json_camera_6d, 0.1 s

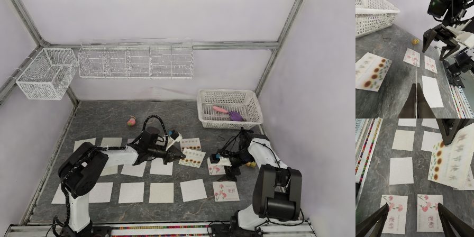R 177 229 831, -61 54 58, -11 -79 61, 91. L 22 175 867, 93 24 27, 16 39 -91, 2. Camera 883, 1 -63 -78
{"right": {"position": [0.177, 0.229, 0.831], "rotation": [-0.786, -0.307, -0.536, -0.108, -0.786, 0.609], "gripper": 0.091}, "left": {"position": [0.022, 0.175, 0.867], "rotation": [0.322, -0.888, -0.327, 0.158, 0.391, -0.907], "gripper": 0.002}}

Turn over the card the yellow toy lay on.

{"right": {"position": [0.182, 0.256, 0.813], "rotation": [-0.797, -0.288, -0.531, -0.144, -0.764, 0.629], "gripper": 0.092}, "left": {"position": [0.029, 0.176, 0.868], "rotation": [0.199, -0.942, 0.272, 0.374, -0.184, -0.909], "gripper": 0.000}}
